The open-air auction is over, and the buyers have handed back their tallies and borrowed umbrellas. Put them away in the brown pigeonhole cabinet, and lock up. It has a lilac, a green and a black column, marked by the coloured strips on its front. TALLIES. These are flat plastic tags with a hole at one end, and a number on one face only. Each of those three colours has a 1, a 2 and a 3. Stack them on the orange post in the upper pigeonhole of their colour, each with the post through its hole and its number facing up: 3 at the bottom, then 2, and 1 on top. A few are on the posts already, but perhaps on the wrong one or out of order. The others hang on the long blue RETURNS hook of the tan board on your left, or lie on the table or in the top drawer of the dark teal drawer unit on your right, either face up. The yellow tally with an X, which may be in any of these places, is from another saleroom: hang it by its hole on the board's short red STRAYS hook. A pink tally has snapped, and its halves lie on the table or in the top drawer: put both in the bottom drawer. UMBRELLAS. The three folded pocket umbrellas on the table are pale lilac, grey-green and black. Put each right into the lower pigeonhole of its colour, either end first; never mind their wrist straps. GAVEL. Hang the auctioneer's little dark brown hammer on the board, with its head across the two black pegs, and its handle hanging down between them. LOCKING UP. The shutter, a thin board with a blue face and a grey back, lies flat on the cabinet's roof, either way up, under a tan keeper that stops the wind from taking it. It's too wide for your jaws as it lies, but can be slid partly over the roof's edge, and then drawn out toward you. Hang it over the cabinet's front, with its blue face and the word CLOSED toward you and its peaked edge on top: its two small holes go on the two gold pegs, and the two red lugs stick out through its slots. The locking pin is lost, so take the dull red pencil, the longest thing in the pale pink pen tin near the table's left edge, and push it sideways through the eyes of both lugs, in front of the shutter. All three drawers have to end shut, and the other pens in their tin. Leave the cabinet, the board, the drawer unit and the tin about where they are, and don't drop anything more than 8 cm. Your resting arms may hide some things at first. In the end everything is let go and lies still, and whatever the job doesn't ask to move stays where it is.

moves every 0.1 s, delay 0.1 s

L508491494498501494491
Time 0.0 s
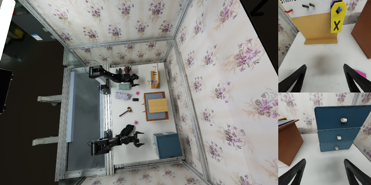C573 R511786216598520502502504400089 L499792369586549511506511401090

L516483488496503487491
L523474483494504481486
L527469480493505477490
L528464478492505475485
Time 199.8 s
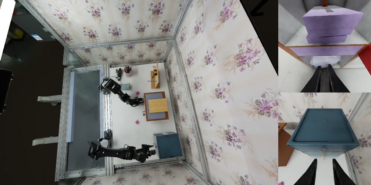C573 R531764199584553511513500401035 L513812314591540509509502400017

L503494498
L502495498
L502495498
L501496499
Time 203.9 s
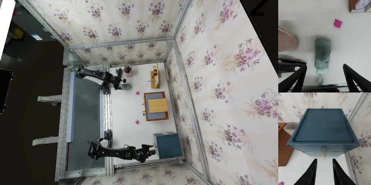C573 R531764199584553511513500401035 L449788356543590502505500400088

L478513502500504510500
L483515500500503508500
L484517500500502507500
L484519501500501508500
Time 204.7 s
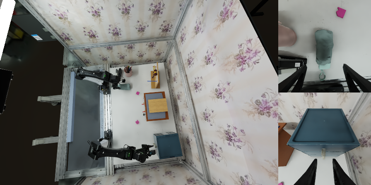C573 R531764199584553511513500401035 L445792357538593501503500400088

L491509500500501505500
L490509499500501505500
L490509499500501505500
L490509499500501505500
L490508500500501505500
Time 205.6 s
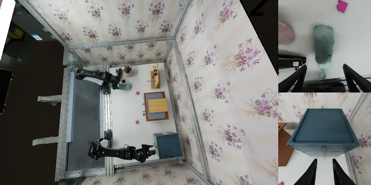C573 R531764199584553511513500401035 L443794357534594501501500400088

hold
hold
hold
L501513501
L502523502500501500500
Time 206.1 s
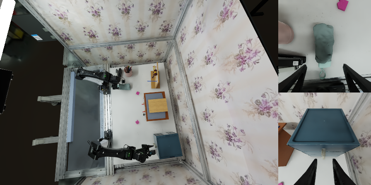C573 R531764199584553511513500401035 L443795357533594501501500400088

L504529502500502499500
L509518501500502497500
L513512499499502495500
L513510499499501495500
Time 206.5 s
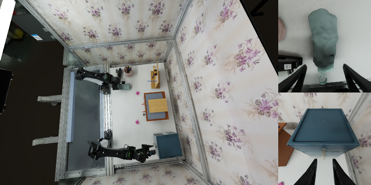C573 R531764199584553511513500401035 L441804357531595501500501400088

L511512500499501496500
L509510500500500496500
L510508500500500496500
L510506500500500496500
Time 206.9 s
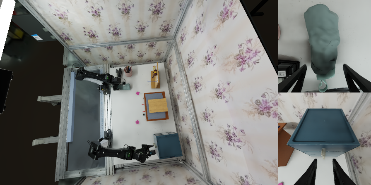C573 R531764199584553511513500401035 L442808357532595500499500400088

L509507500500500497500
L508507500
L507505500
L507502500
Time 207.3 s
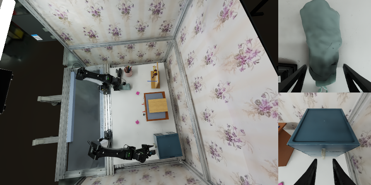C573 R531764199584553511513500401035 L443811357532595500499500400088

L507499500
L506499500
L505499500
L504499500
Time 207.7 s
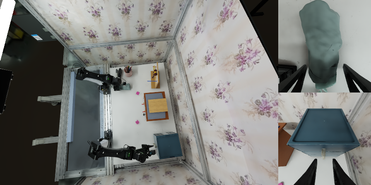C573 R531764199584553511513500401035 L444811357533594500499500400088

L503500500
L503500500
hold
hold
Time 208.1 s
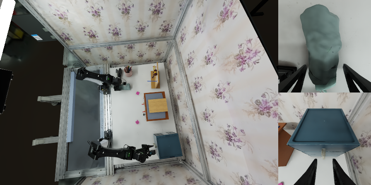C573 R531764199584553511513500401035 L445811357534594500499500400088

hold
hold
L499500500500500500460
L499500500500500500460
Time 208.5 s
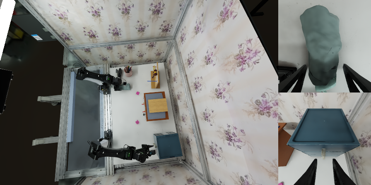C573 R531764199584553511513500401035 L445811357535594500499500400079

L499500500500500500461
L499500500500500501479
L499500501500500501482
L499500500500500500482
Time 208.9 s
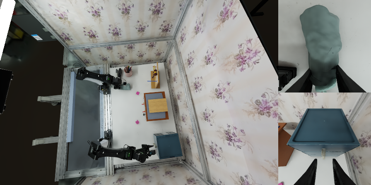C573 R531764199584553511513500401035 L445811357535594500499500400049

L500499500500500500482
L502484494
L504469487
L510469475500498500490
L518476466500495498490
L521487463500492497490
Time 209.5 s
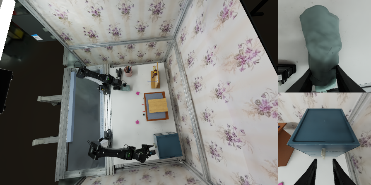C573 R531764199584553511513500401035 L445806351531595498494500400049

L519491476500490496490
L526488475499489493490
L532484469498490490490
L536485458498492490490
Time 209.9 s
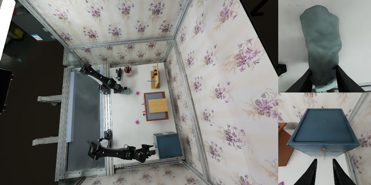C573 R531764199584553511513500401035 L446807341525597502496503400049

L531486467497493490490
L530487468497492490490
L529487465498492491490
L531487457498493492490
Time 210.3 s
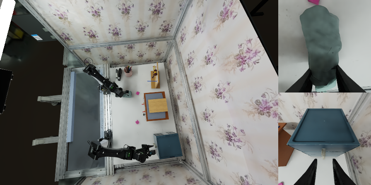C573 R531764199584553511513500401035 L451807332527596502498502400049

L528487465497494492490
L528487467497493491490
L527488466498493492490
L528490457499494493490
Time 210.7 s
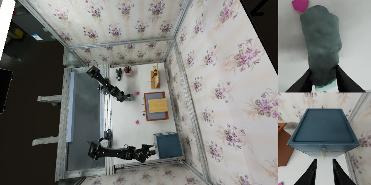C573 R531764199584553511513500401035 L456806320528596502501502400049

L524489467499495493490
L523489467499494493490
L523489467499494493490
L526490459500494494490
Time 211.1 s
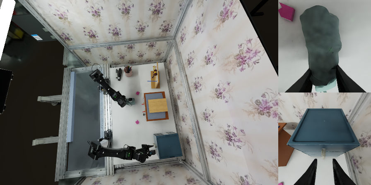C573 R531764199584553511513500401035 L460806310529596501503501400049

L521491469500495494490
L520491471500495495490
L518492474501495495490
L520492471501495495490
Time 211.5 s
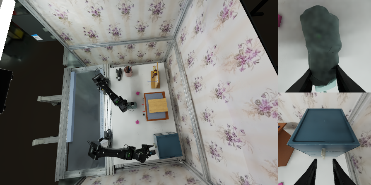C573 R531764199584553511513500401035 L465806299530596501505500400049

L518492473501496495490
L514492482501496495490
L514495491502497496490
L515498496502497496490
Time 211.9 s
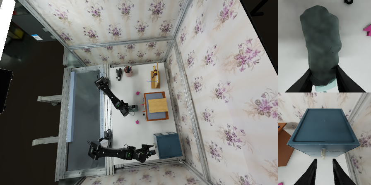C573 R531764199584553511513500401035 L469806291530595501506499400049

L517499497502497496490
L517499497501498495490
L518497497501498495490
L519496497500498494490
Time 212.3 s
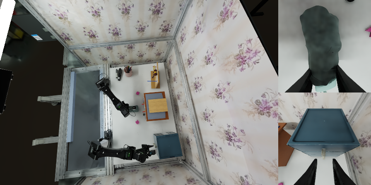C573 R531764199584553511513500401035 L470808290529596503507501400049

L520496495500498494490
L519496495500499494490
L517495496500499495490
L514495497501499495490
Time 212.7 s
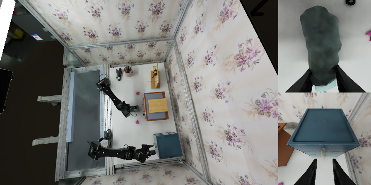C573 R531764199584553511513500401035 L473809290530595502508500400049

L512495498501499495490
L511495498501499496490
L511494498501500496490
L511494498501500496490
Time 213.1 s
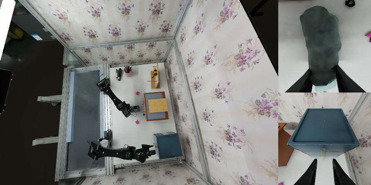C573 R531764199584553511513500401035 L473809289530595503508500400049

L509495499501500496490
L506495500501499497490
L504497500
L502498499
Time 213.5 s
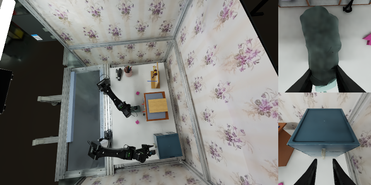C573 R531764199584553511513500401035 L475808289533595503508501400049

hold
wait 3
L505500501
L511500501
L519500501
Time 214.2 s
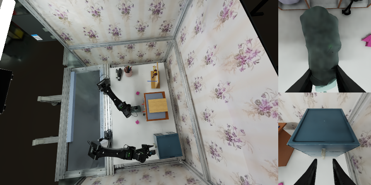C573 R531764199584553511513500401035 L476808289533594504509501400049

L524500502
L525500502
L522500501
L517500500
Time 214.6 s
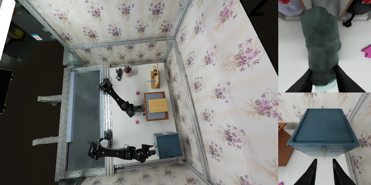C573 R531764199584553511513500401035 L486808290534594505511501401049

L512500499499503501490
L509500499499503501490
L508501499499503502490
L508502498499502502490
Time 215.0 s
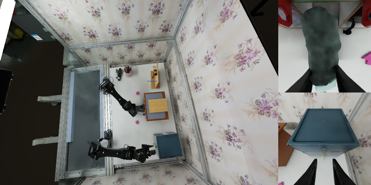C573 R531764199584553511513500401035 L489808291535594505511502401049

L508502497
L507502497498502502490
L505502497498502502490
L503501497498502501490
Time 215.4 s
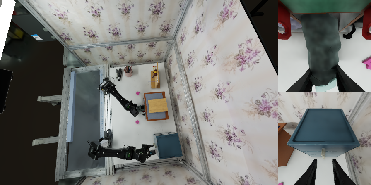C573 R531764199584553511513500401035 L493809291534594506511502401049

L500501497498502501490
L499501496498502502490
L499501496498502502490
L499501496498502502490
L499501496498502502490
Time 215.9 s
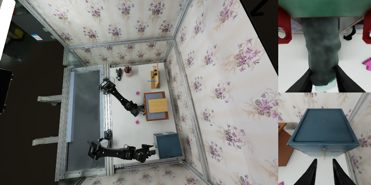C573 R531764199584553511513500401035 L493809291534594506510502401049

L499501496498502501490
L498501497
L498501498
L498501498
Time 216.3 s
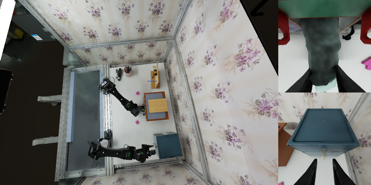C573 R531764199584553511513500401035 L493809290534594505509502400049

L498501499
L498501499
L498501500
L498501501
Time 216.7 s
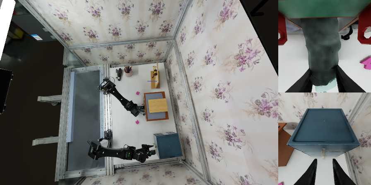C573 R531764199584553511513500401035 L493809290534594503509500400049

L498501501
L498501501
L498501502
L499501502
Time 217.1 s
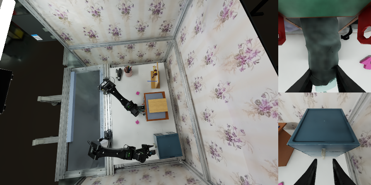C573 R531764199584553511513500401035 L493809290534594503509500400049

L499500502
L498500502
L498500502
L499500502
L499500502
L498500502
L498499501
L499499501500499501514
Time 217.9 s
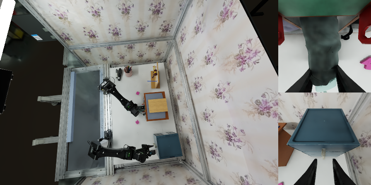C573 R531764199584553511513500401035 L493809290534594503509500400049

hold
hold
L501499499499500500489
L501498499499500499489
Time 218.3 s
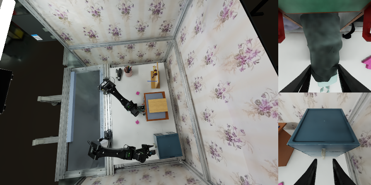C573 R531764199584553511513500401035 L493809290533594504509501400059

L502498499499500499494
L501498499
hold
hold
L501499500500500500519
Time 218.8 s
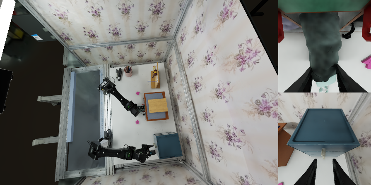C573 R531764199584553511513500401035 L493809290533594504509501400052

L501499500500500500519
L501499500500500499511
hold
hold
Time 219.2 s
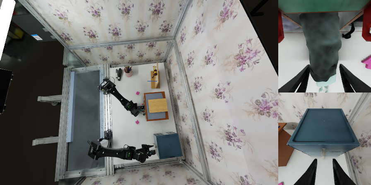C573 R531764199584553511513500401035 L493809290533594504509501400070

hold
L495497499501500492500
L488495499501500484500
L484492499502499477500
L486488493501499472500
L491486492500498469500
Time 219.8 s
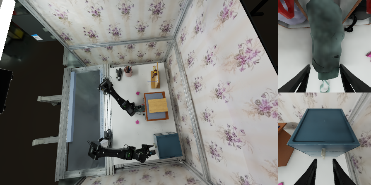C573 R531764199584553511513500401035 L485809292546589505506503400070

L495486494500496468500
L496484495499496467500
L496482494499496467500
L494481495499496467500
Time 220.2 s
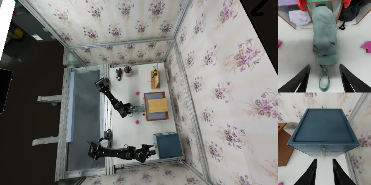C573 R531764199584553511513500401035 L479808291568573507505504400070

L493480495498495467500
L491480496498495467500
L490479497498495467500
L497486498497495474483
